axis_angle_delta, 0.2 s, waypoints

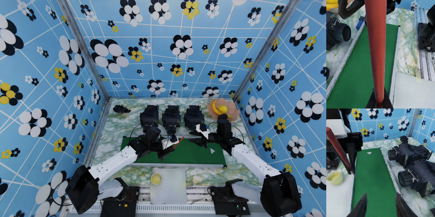R 261 -94 205, 20 93 -30, 98 -22 -2, 42. L 198 16 170, 12 -79 -60, -98 -20 7, 8. Camera -105 70 923, 62 0 -78, 1 -100 0

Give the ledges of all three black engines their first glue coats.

right position: -2.2 2.8 1.4; rotation: 0.30 -0.13 0.95 11.9; gripper: 4.1
left position: 2.3 -2.0 7.1; rotation: -0.94 -0.32 -0.11 21.2; gripper: 0.0
